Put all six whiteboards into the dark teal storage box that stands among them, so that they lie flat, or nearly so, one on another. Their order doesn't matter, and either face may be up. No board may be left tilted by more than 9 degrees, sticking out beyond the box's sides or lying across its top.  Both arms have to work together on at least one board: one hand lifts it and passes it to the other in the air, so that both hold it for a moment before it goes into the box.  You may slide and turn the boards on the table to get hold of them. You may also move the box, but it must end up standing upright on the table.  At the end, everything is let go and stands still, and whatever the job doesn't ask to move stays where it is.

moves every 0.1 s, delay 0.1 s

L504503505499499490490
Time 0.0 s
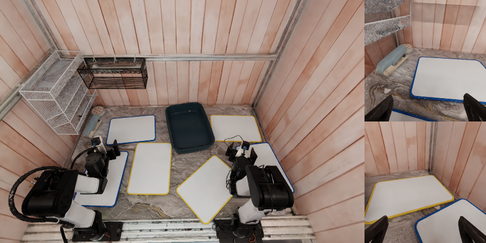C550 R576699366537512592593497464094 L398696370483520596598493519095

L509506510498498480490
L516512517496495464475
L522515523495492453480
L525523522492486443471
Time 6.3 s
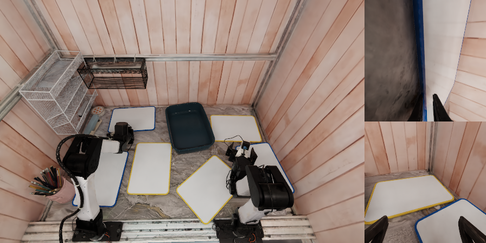C550 R576699366537512592593497464094 L416720410499557582495418557015

L495506516498505500500
L493506516498504501500
L492506516497504501500
L493506516498503501500
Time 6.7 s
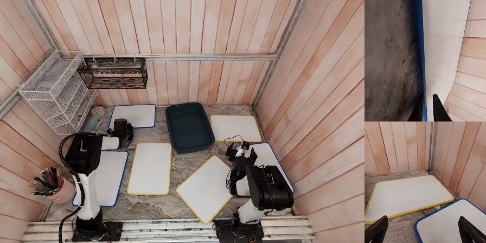C550 R576699366537512592593497464094 L415720416502557582496418557015

L495506516
L498505515
L499505514498500500500
L499506508
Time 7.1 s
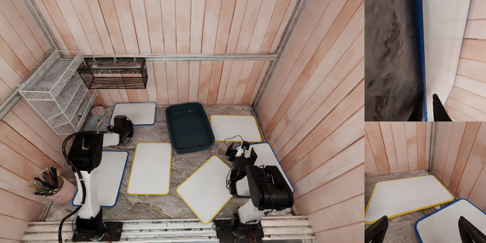C550 R576699366537512592593497464094 L414720422502557582497418557015

L499506504
L499507501
L499507501
L499507501
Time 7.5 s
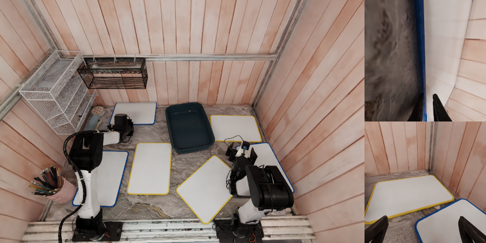C550 R576699366537512592593497464094 L414720423502559581497419559015

L499507502
L499507502
L499507502
L499507501
L499507501
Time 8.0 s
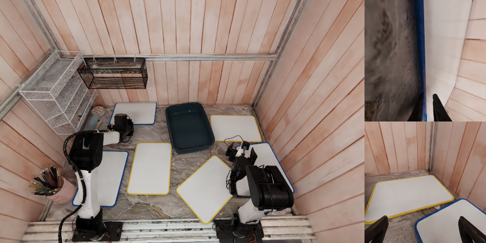C550 R576699366537512592593497464094 L414720423502559581497419559015

L499507501
L499507501
L499507501
L499509499498500500500
L499511497496500500500
L499508490490501500500
L499504484484501500500
L499503480475501500500
L499502477469500499500
L499500480465500499500
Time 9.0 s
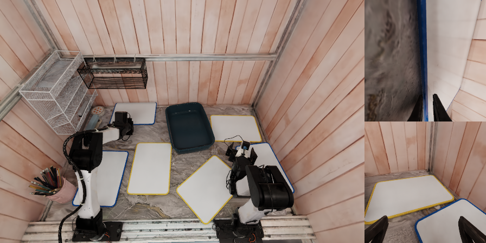C550 R576699366537512592593497464094 L414721421502570572498428570015

L498500486466500499500
L498497495471500498500
L498494498476500498500
L498493499484500498500
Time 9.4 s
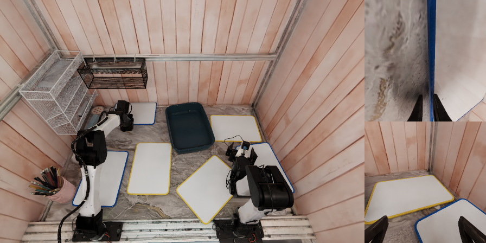C550 R576699366537512592593497464094 L415722421502589545498455589016

L498493500490500498500
L498495499494500499500
L498497501496500499500
L498498502
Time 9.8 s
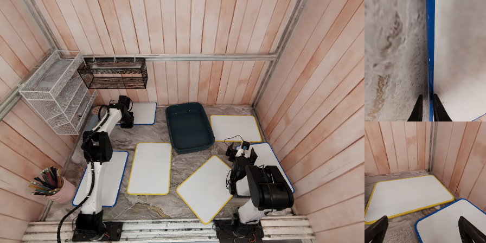C550 R576699366537512592593497464094 L415722421502594534498466594016

L498500502
L498502503
L498503503
L498504503
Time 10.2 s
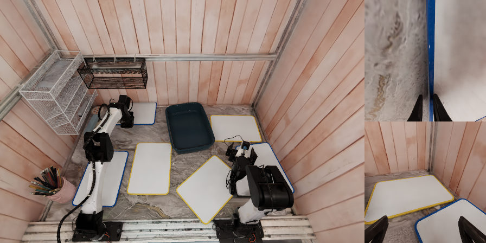C550 R576699366537512592593497464094 L415722421502595532498468595016

L498505503
L498504505
L498504507502500499500
L498501510503500499500
L498499513504500499500
L498496515506500499500
L498494517508500499500
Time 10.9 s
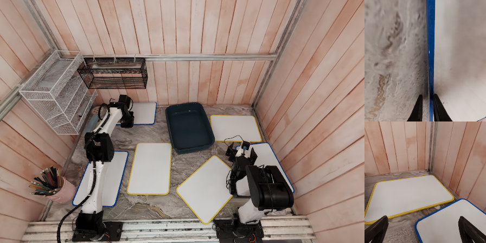C550 R576699366537512592593497464094 L415722421502595531498469595016

L498493517509500499500
L498493519509500499500
L498493519509500499500
L498493519509500499500
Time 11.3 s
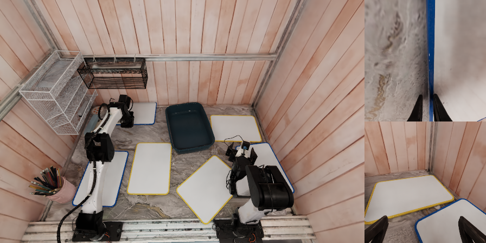C550 R576699366537512592593497464094 L415722421502595531498469595016

L498493519509500499500
L498493519509500499500
L498492519509500499500
L498493519509500499500
L498493519509500499500
L498493515508500499500
L499493511506500499500
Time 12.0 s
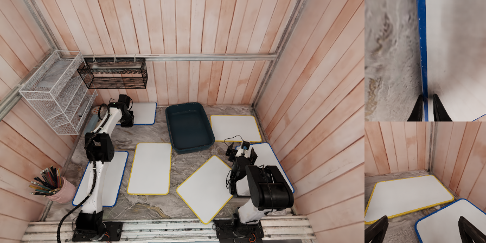C550 R576699366537512592593497464094 L414722423502594534497466594016

L500493509505500500500
L500493509504500500500
L500493508504500500500
L500493509505500500500
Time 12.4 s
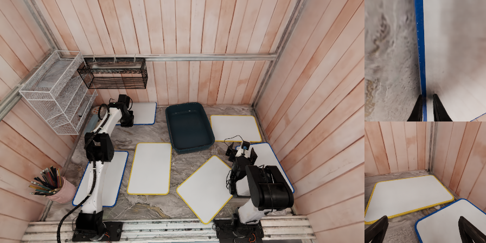C550 R576699366537512592593497464094 L414722424503594535497465594016

L500493508505500500500
L500494508504500500500
L500494508504500500500
L500494508504500500500
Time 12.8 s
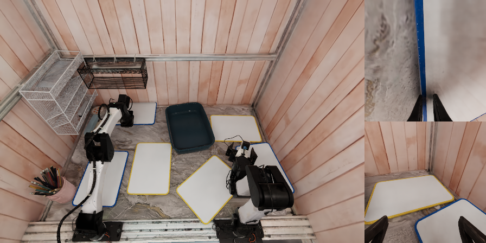C550 R576699366537512592593497464094 L414722424503594535497465594016

L500494508504500500500
L500494508504500500500
L500493513506500500500
L500492519509500500500
L500485528514500500500
L500478538519500500500
L500475537523500500507
L500473536526500500507
L500471535529500500511
L500468534530500500507
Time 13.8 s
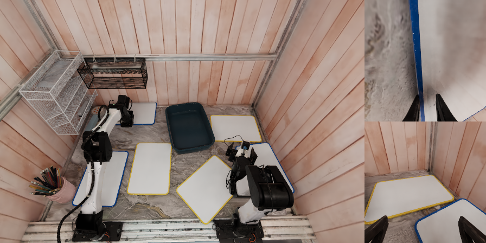C550 R576699366537512592593497464094 L414721425503591540497460591025

L500466533530500501511
L500464532530500501507
L500461531531499501511
L500459530531499501507
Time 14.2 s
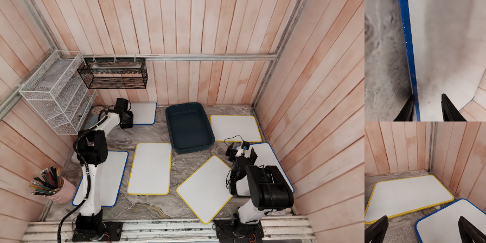C550 R576699366537512592593497464094 L414720426504584554497446584039

L500456529532499501508
L500455528532499502500
L500450528534499502500
L500446528535499502500
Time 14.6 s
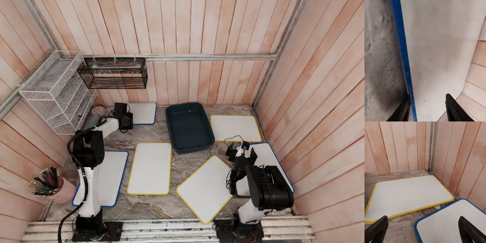C550 R576699366537512592593497464094 L414718426504575566497434575048

L500455526534499502490
L500464522533498502490
L500469517528499502474
L501473514523499502479
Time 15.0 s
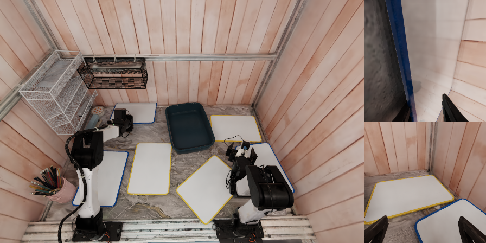C550 R576699366537512592593497464094 L414718428504560580497420560035

L502467511521499502471
L502462509521499502481
L503461505517499501485
L503466501511499501488
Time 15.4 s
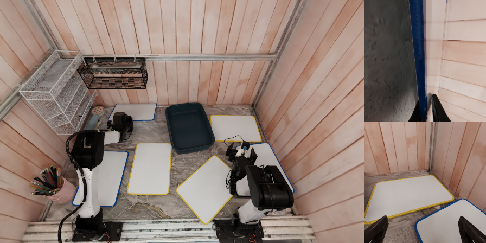C550 R576699366537512592593497464094 L413712431503542591497409542009

L503482486
L503475480
L503476482
L503478488
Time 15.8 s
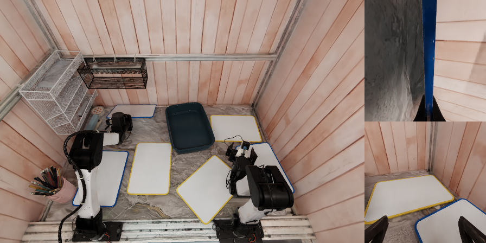C550 R576699366537512592593497464094 L413708429502537593497407537006

L503482494
L503483495
L503483495
L503482495
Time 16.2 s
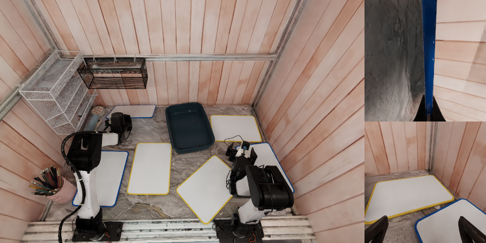C550 R576699366537512592593497464094 L413708428502538593497408538006

L502484496
L502487498
L503490500
L503491502
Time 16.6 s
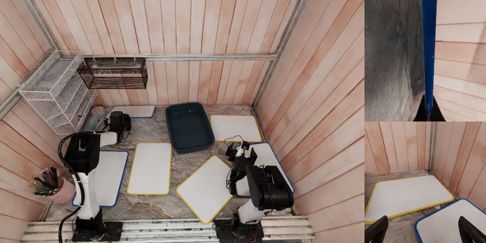C550 R576699366537512592593497464094 L412706426501541591497409541006

L503492502
L503493502
L502493503
L502493503
L502493502
L502493502
L501493502
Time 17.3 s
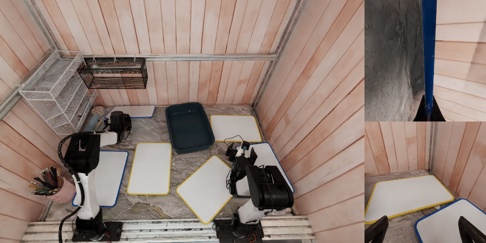C550 R576699366537512592593497464094 L413705426501541591497409541006

L501494502
L500494502
L500495502
L500495502
L500495502
L499495502
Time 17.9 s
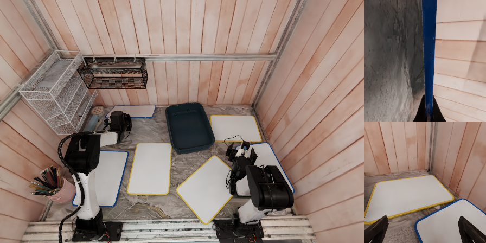C550 R576699366537512592593497464094 L413705426501540592498408540006

L499496502
L499497501
L499498501
L499498501
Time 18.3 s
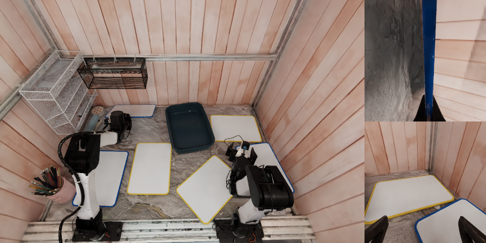C550 R576699366537512592593497464094 L413704426502539592498408539006

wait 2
L497490487498500500496
L495480473496500500496
L492463453495499500496
L491453443494498501496
L510451440495502500496
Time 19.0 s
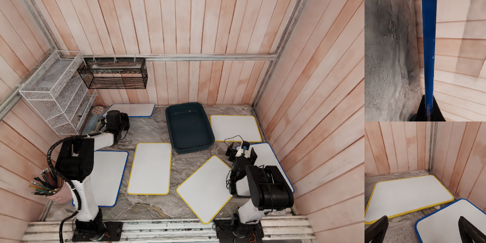C550 R576699366537512592593497464094 L413696420502539592498408539006

L529456442494505499496
L549476451493519498496
L567494459490533498496
L567514471488543500496
